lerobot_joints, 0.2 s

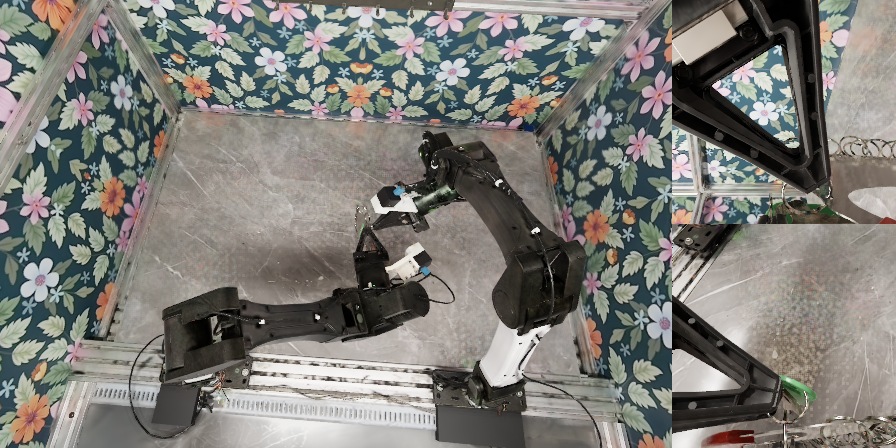R joints 19 114 100 -79 -54 -94, 307 -59 199, -31 75 -58, 93 38 -1, 1. L joints -72 107 65 5 -80 48, 279 -33 210, 98 14 -11, -10 -11 -99, 2. Camera -2 16 884, 41 2 -91, 7 -100 0
{"right_j1.pos": 18.8, "right_j2.pos": 114.1, "right_j3.pos": 100.5, "right_j4.pos": -79.3, "right_j5.pos": -54.0, "right_j6.pos": -94.5, "right_grip.pos": 1, "left_j1.pos": -71.9, "left_j2.pos": 106.6, "left_j3.pos": 65.4, "left_j4.pos": 4.9, "left_j5.pos": -79.6, "left_j6.pos": 48.4, "left_grip.pos": 2}

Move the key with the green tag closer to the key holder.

{"right_j1.pos": 18.8, "right_j2.pos": 114.1, "right_j3.pos": 100.5, "right_j4.pos": -79.3, "right_j5.pos": -54.0, "right_j6.pos": -94.5, "right_grip.pos": 0, "left_j1.pos": -71.8, "left_j2.pos": 107.5, "left_j3.pos": 66.3, "left_j4.pos": 5.4, "left_j5.pos": -79.4, "left_j6.pos": 48.5, "left_grip.pos": 0}
